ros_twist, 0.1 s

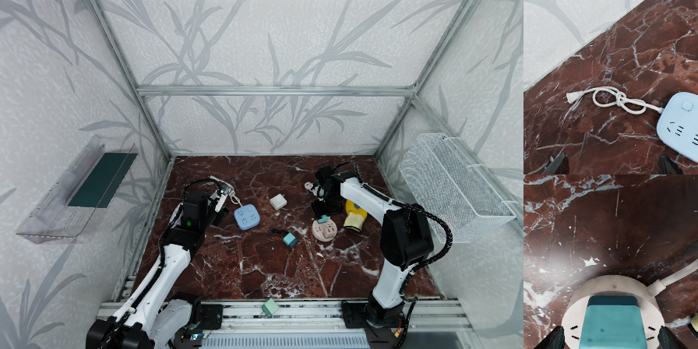R 341 -185 70, 3 0 -100, 24 -97 0, 65. L 339 228 192, 83 -19 -52, -43 -82 -38, 60. Camera -80 77 864, 63 -1 -78, -1 -100 1

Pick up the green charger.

right_twist: {linear: {x: -0.009, y: 0.005, z: 0.161}, angular: {x: -0.01, y: 0.00, z: 0.05}}
right_gripper: {position: 0.066}
left_twist: {linear: {x: 0.000, y: 0.000, z: 0.000}, angular: {x: 0.00, y: 0.00, z: 0.00}}
left_gripper: {position: 0.062}
